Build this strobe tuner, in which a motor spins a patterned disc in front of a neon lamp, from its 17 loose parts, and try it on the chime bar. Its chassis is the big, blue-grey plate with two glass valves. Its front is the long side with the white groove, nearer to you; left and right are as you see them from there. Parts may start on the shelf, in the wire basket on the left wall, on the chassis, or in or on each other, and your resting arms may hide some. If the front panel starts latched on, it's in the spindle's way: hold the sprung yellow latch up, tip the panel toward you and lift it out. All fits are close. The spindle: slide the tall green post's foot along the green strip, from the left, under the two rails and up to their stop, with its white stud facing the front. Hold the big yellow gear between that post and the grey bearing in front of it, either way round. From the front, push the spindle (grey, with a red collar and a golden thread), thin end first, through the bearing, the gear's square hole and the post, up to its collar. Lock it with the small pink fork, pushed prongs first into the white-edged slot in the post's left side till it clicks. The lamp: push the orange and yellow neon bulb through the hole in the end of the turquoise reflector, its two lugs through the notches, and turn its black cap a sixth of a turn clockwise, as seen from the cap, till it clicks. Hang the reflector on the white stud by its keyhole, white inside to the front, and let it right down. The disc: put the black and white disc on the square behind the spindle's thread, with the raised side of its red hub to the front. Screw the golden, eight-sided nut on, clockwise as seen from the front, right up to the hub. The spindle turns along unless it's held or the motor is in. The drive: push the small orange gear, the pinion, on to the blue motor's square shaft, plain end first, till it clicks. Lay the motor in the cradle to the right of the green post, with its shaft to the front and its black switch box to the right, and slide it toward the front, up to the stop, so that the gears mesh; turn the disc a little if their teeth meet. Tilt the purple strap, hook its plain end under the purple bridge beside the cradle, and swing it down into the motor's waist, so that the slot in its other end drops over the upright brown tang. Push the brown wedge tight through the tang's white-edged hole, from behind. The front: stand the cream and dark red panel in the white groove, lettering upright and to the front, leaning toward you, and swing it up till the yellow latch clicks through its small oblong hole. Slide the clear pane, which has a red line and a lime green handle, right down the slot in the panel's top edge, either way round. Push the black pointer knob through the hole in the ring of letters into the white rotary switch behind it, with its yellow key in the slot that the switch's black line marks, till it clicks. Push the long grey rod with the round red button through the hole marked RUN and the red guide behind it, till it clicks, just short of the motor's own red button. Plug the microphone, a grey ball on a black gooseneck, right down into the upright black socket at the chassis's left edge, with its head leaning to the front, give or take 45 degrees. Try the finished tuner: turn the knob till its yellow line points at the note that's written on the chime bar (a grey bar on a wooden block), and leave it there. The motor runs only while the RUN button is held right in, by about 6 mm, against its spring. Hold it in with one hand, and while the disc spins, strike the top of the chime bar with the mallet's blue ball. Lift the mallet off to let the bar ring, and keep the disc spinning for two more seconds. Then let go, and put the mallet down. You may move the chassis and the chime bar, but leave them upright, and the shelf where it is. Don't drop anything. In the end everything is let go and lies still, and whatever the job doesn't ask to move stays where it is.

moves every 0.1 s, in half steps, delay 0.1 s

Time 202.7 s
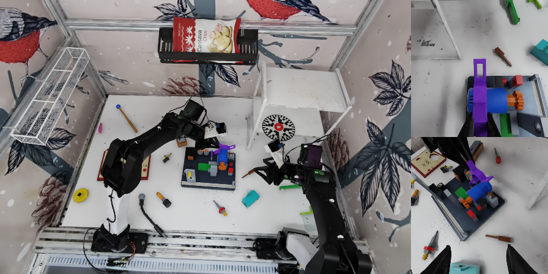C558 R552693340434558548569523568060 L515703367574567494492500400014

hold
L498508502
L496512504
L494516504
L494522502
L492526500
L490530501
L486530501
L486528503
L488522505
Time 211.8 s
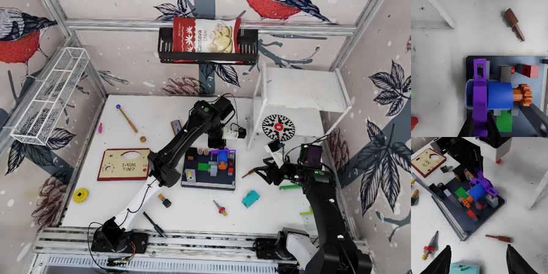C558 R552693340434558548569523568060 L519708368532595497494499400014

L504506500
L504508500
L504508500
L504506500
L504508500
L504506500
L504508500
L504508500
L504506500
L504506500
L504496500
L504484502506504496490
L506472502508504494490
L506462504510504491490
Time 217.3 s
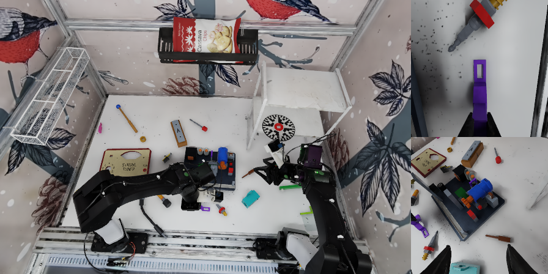C558 R552693340434558548569523568060 L492724312517598492493493401014

L487484517514496501490
L487484517514496501490
L491484515510498501490
L494484508508498500490
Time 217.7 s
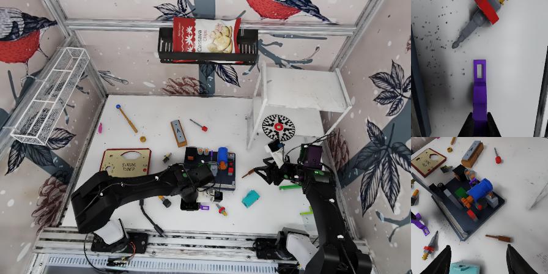C558 R552693340434558548569523568060 L491724313516599497494498400014

L498488504
L500494500
hold
hold
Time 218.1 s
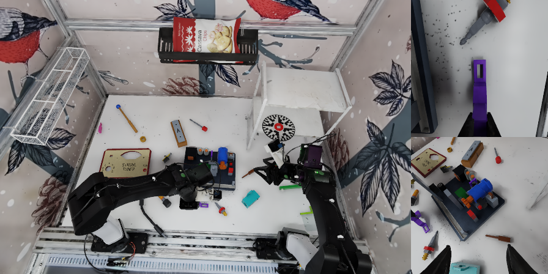C558 R552693340434558548569523568060 L490723314516599499495500400014

hold
hold
R472500510500494496460 L504502500
R443500517500488492460 L504506500498498498490
R421500526501486488460 L506508500496496498490
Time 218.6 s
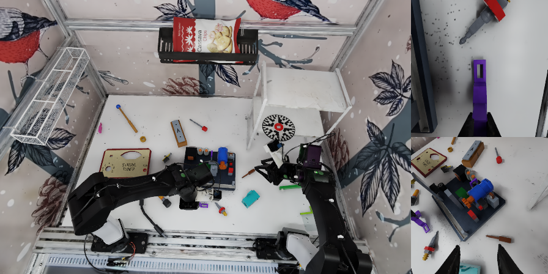C558 R548694339432559544566523571021 L490723314516599499495500400014

R444496531501494488479 L506510500
R453490547505494484494 L506512500
R451490559505490480500 L506516500
R439494561505484478500 L506518500
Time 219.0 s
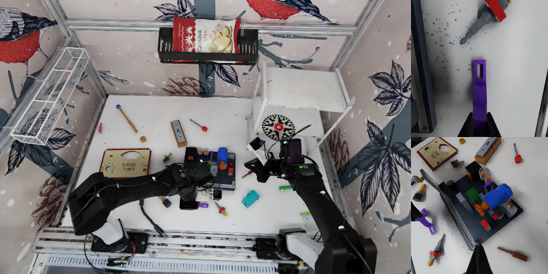C558 R536694343432564536560520577000 L490723314517599499496500400014

R439498563505480476500 L504518498
R444500565504476472500 L504518498
R457500552505480476500 L504516498
R461506550503474474500 L504516498
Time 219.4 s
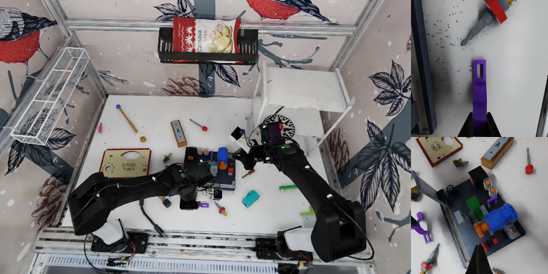C558 R525694353435571527551514585000 L490723314517599499496500400014

R463514548500468470500 L502516498
R459520560498460466500 L502514498496500500519
R463530556494456466500 L502508498498500500519
R481544547490454464500 L502502500500500498516
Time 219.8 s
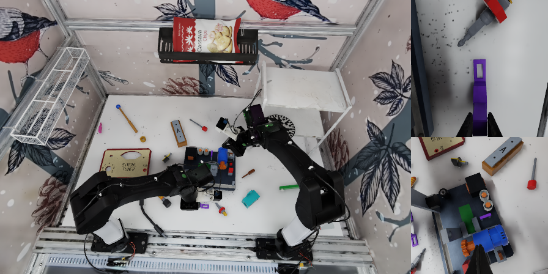C558 R517695365440579517537508592000 L491725313517599498496498400031

R492554540488452465500
R508568534486452467500
R517574523484454469500
R522564505485462475500
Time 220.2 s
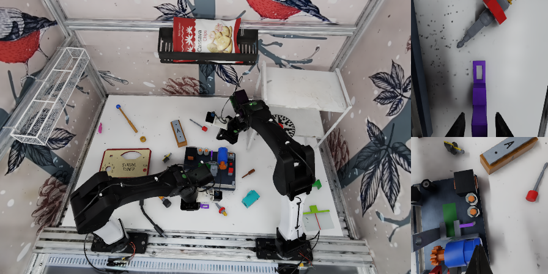C558 R514703376449586502518507598000 L491725313517598498496498400031

R534556496487472481500
R539548490487478485500
R540538492489484487500
R536538496491488488500
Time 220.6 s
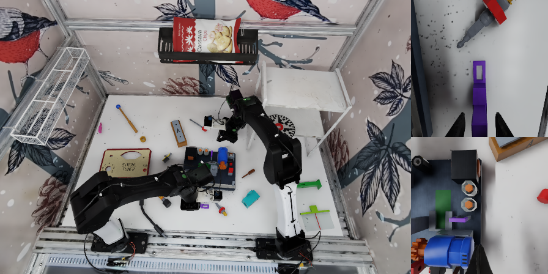C558 R517710377455589494506510599000 L491725313517598498496498400031

R528538492491490488500
R524536491491490490500
R522534493491492490500
R518532491494494492500
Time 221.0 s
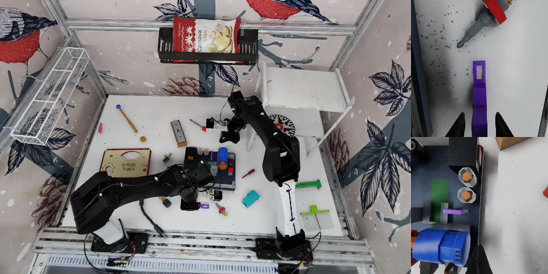C558 R519714377457590491502511599000 L491725313517598498496498400031

R515530489494496492500
R511530485494496492500
R511532483494498492500
R509528485494498494500
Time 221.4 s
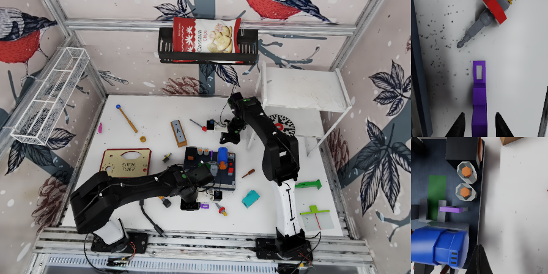C558 R519716377458590490501512599000 L491725313517598498496498400031

R509520487494498494500
R510512491496498494500
R509510489496498494500
R509510489496498494500
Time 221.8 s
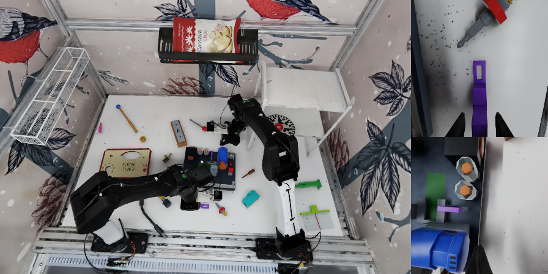C558 R520717377458590490501512599000 L491725313518598498496499400031

R509510489496498494500
R509510489496498494500
R507510490494500496500
R505508490494500496500
R504506492
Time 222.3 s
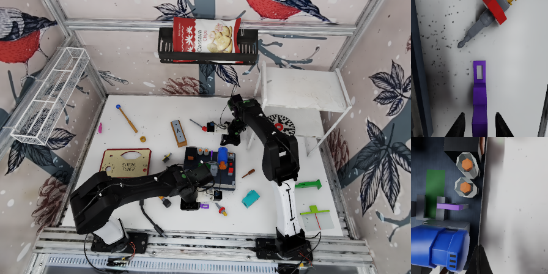C558 R520718376460591489500512599000 L491725313518598498496499400031

R502506494
R500506498
R500506500
R500504500
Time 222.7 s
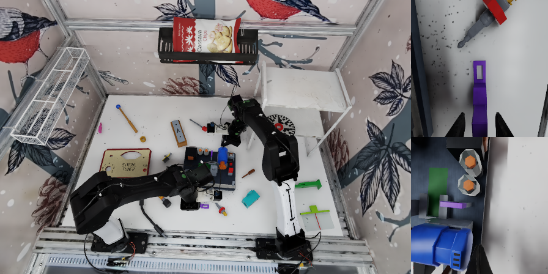C558 R521718376460591487501514599000 L491725313518598498496499400031

hold
hold
hold
R504496496502500502500
R507494490504500502500
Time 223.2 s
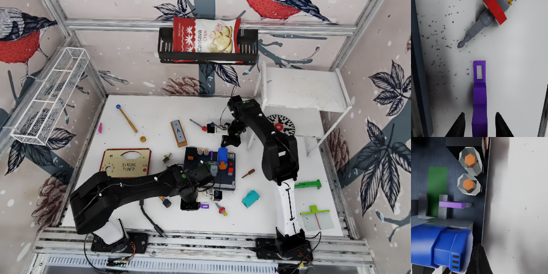C558 R521719375461591487501515599000 L491725313518598498496499400031

R503494486506500504500
R498478494510500505500
R494462498512500505500
R494458494510500505500
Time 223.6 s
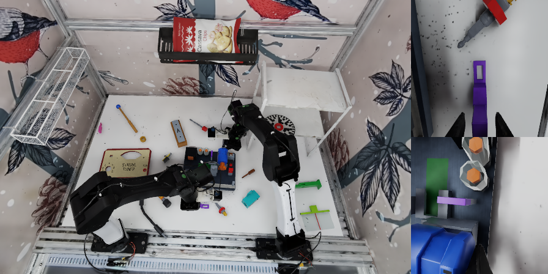C558 R522723373461591485501517599000 L491725313518598498496499400031

R496462496508500504500
R496464496508500504500
R498464502506500504500
R498464508506500504500
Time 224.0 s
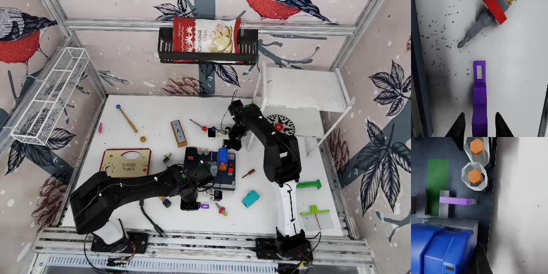C558 R522723373461591486501515599000 L491725313518598498496499400031

R501464514506500504500
R501464518506500504500
R499472512506500504500
R500484508
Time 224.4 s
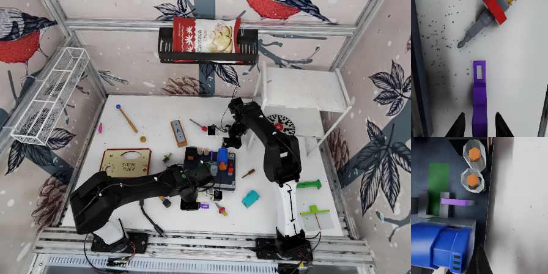C558 R521720374460591488500513599000 L491725313518598498496499400031

R500490504
R500490504
R500490504
R500490504
R500490504
R500490504
R500490504
R498490502
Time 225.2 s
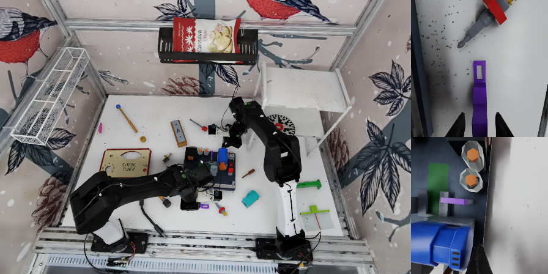C558 R522720375460591488501513599000 L491725313518598498496499400031

R496490502
R496490502
R496490502
R494462500502502502500 L492470502
R490434501502506502500 L484440505500498498500
R481422477506520504500 L471422520501488486500
R471426448508536506500 L464416536504478472500
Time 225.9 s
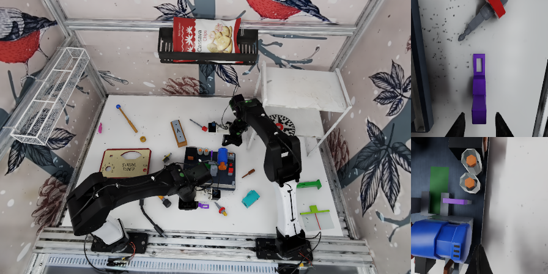C558 R522714376459591492503511599000 L488719315519598499499499400031

R466440424508546508540 L456432540502474466500
R452448431514552507540 L452450537498474466500
R451466447518556507532 L460464532496476466500
R455480454518560507509 L468464536500476462500
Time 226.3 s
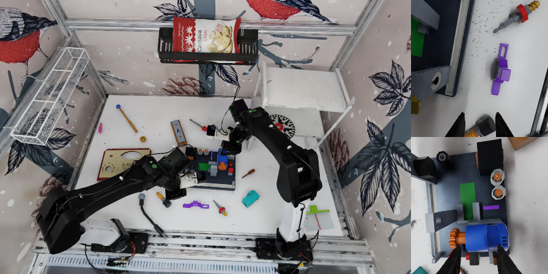C558 R517704358456590502522509597043 L478709323534594507519500402031

R460488458518564507500 L474464537502478458500
R460486460520566507500 L478462543506478456500
R460484464522568507500 L482462545506478456500
R460486464523570509500 L483462547508480456500
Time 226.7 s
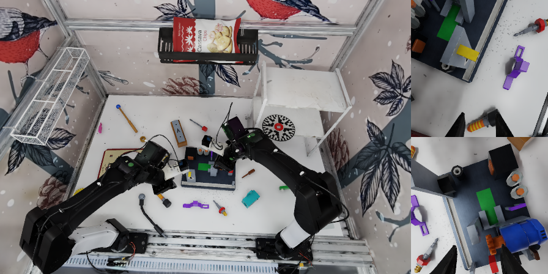C558 R512703346457589515542505591047 L470705328546588515536497407031

R464490464523572509500 L483460549507480454500
R468494464523572511500 L483460551509478453500
R468496466523574511500 L483458551511480453500
R470496466525576513500 L483454551511480451500
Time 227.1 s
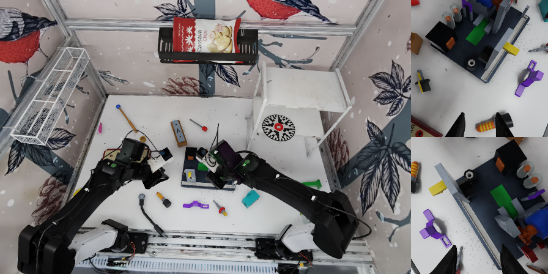C558 R505703331462587532565500576047 L461702336558577527553490416031

R470498466525576515500 L481448553511478451500
R472500465527578515500 L479444553513478451500
R474502469527578517500 L494454538512488463500
R476508469527580515500 L509464524511500475500
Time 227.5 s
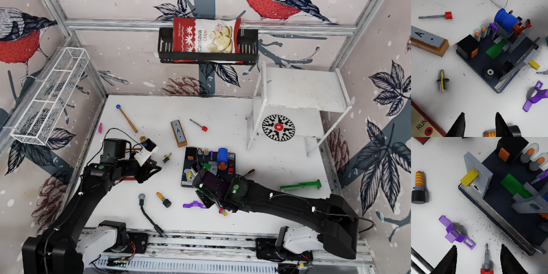C558 R499704319470583547582498557047 L454697343565564540565481426031

R480520469527580513500 L521472513509506483500
R480516469527576513500 L519478509509508487500
R487502491527560515500 L517480509507506490500
R492500496527556515500 L516482507508506492500
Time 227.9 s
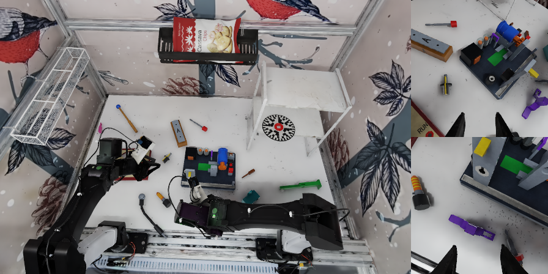C558 R494709309484581557595496532047 L455696344568561541563480425031

R492502498527550513500 L512486505508506494500
R485506489527544509500 L508492506504504496500
R489508491524536507500 L504496504
R496508504522530507500
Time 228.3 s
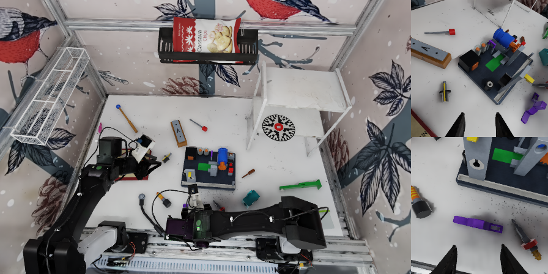C558 R492711306492578562599498515047 L456694345570558542562480424031

R501508512522526505500
R499508514522522505500
R495510510522518503500
R493508510520514503500
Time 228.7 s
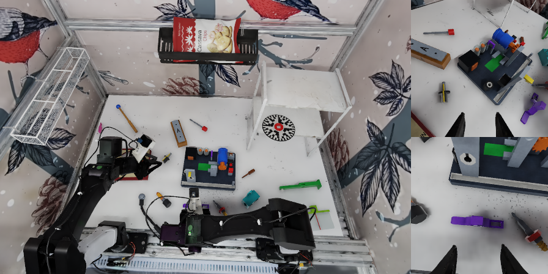C558 R492714305499577564600499502047 L456694345571558541561479424031

R493508510520514501500
R493508510520512501500
R495504512520508501500
R497500512520504499500
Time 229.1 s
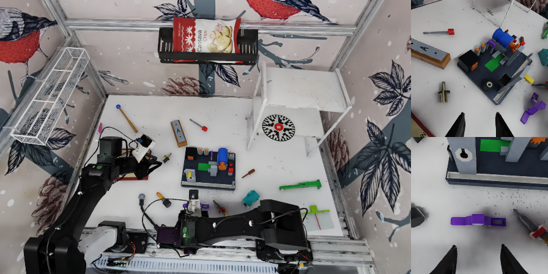C558 R491716304502576565600500497047 L456694345571558541561479424031

R499494512520502499500
R499494512520502499500
R499496512520502499500
R499496512520502497500
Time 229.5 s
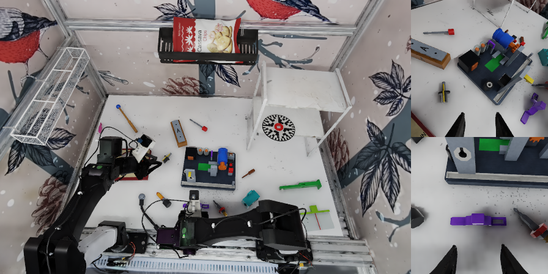C558 R491716304502576565600501496047 L456694345571558541561479424031

R499496512518500497500
R499494512514500499500
R499490510510500501500
R498492508506500502500
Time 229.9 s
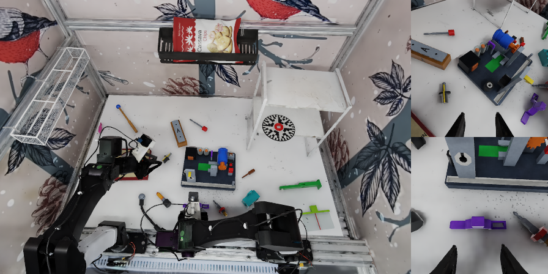C558 R491716306503571570600500496047 L456694345571558541561480424031

R498496504
hold
hold
hold
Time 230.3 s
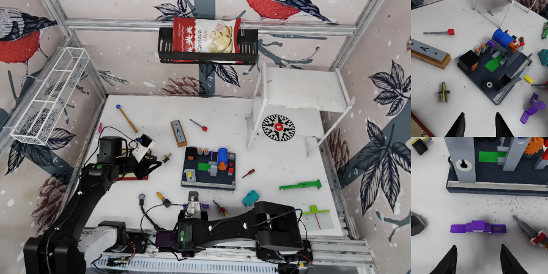C558 R491716306503570571600500496047 L456694345571558541561479424031

R499518516
R500536532498502498500
R502542538
R506542538
R504538528
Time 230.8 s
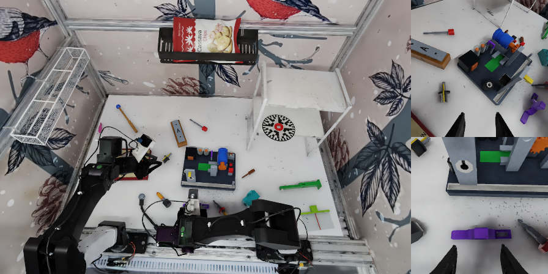C558 R491719310503570571600501494047 L456694345571558541561479424031

R503534524
R503530522
R505528520
R505524514
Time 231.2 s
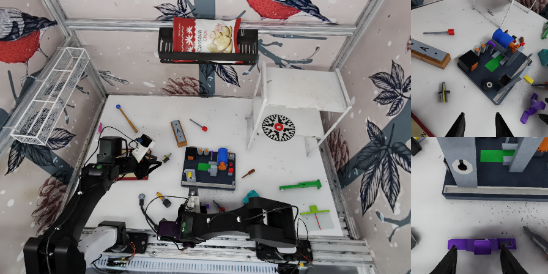C558 R490722313503570572600502495047 L456694345571558541561479424031

R507520510
R508518508498498496481
R510516505498498496481
R510514505498500496490
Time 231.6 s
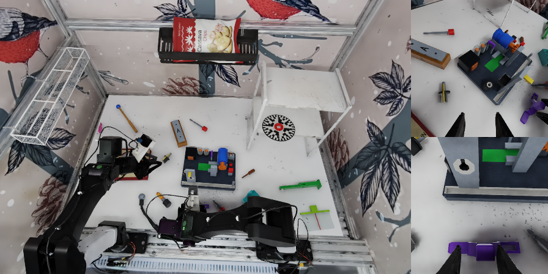C558 R490723314502570572600502495029 L456694345571558541561479424031

R508510506
R508510506
R508510504
R506508502
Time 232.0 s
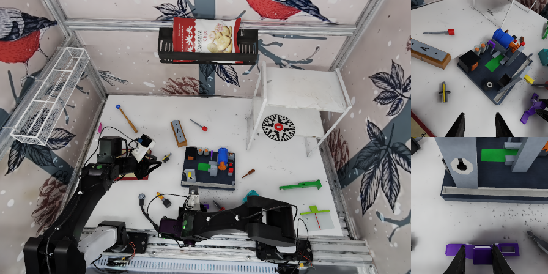C558 R491724315503570572600501495029 L456694345570558541561480424031

R502506500
R500504498498498498471
R500504498498500498471
R502504498498500500484
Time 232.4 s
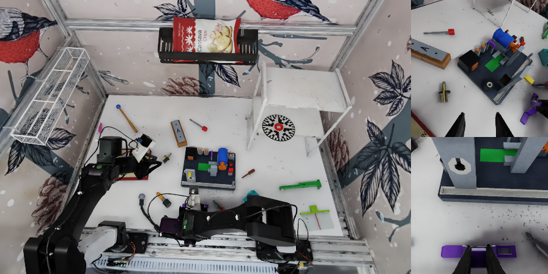C558 R491724315503570572600500496017 L456694345570558541561480424031

R502504498498500500484
R502504498498500500484
R500482496
R500460496
R500460496
R496462496
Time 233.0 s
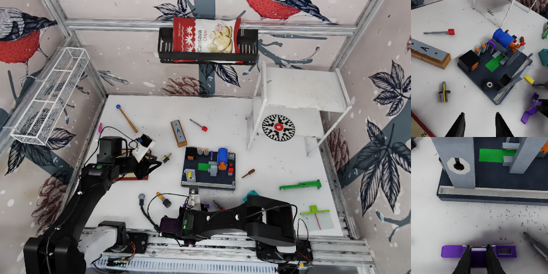C558 R492723315505570571600497496017 L456694345570558541561480424031

R494466496
R492468498498500508490
R490468499501500510490
R488468499501500510490
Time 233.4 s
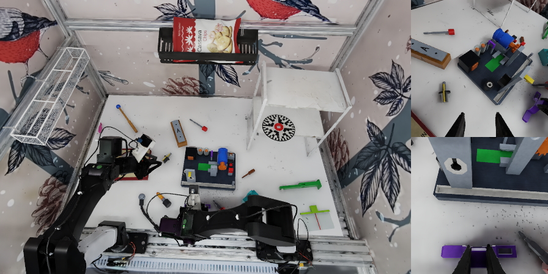C558 R492723314506571571600496496017 L456694345570558541561480424031

R488470499501500510490
R492480500500500506490
R498494500
hold
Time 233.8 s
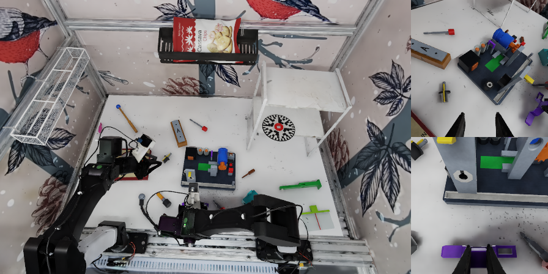C558 R491719315503570571600500496018 L456694345570558541561480424031

hold
hold
R515462515499502490490
R528422533499502480490
R543396562496502468490
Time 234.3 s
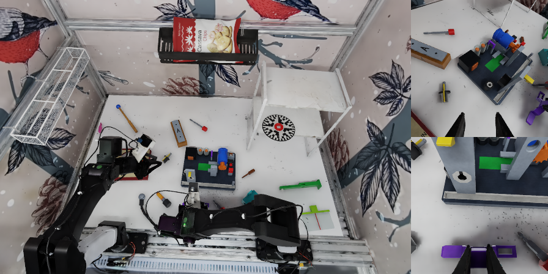C558 R491715316506571570600497495018 L456694345570558541561480424031

R563392583496502458490
R571418584495500450490
R568446572495496448490
R562460565495494448490
